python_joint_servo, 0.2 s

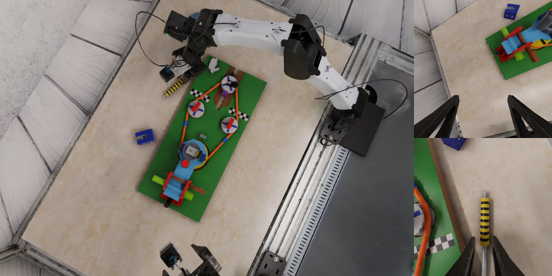R joints 7 146 128 -57 -27 -61, 534 -168 37, 17 48 -86, 94 -34 0, 29. L joints -2 63 62 -57 1 24, 274 292 213, 54 -4 -84, -39 -90 -21, 79. Camera 318 72 845, 6 -12 -99, -89 -46 0
right.servo_j([0.119, 2.547, 2.226, -1.002, -0.473, -1.059])
right.gripper.move(0.029)
left.servo_j([-0.041, 1.092, 1.084, -0.993, 0.024, 0.423])
left.gripper.move(0.079)

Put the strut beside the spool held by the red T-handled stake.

right.servo_j([0.133, 2.565, 2.219, -0.953, -0.458, -1.033])
left.gripper.move(0.080)
